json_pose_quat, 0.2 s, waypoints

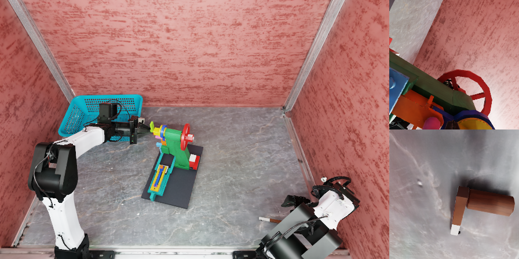R 131 -396 80, 18 33 -93, -98 9 -16, 69. L 433 95 187, 8 -98 -17, 47 -12 87, 0. Camera -123 -66 882, 63 -1 -78, 0 -100 1
{"right": {"position": [0.131, -0.396, 0.080], "rotation": [0.182, -0.671, 0.716, 0.060], "gripper": 0.069}, "left": {"position": [0.433, 0.095, 0.187], "rotation": [0.630, 0.736, 0.211, -0.127], "gripper": 0.000}}

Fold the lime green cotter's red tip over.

{"right": {"position": [0.117, -0.403, 0.080], "rotation": [0.155, -0.649, 0.739, 0.098], "gripper": 0.070}}
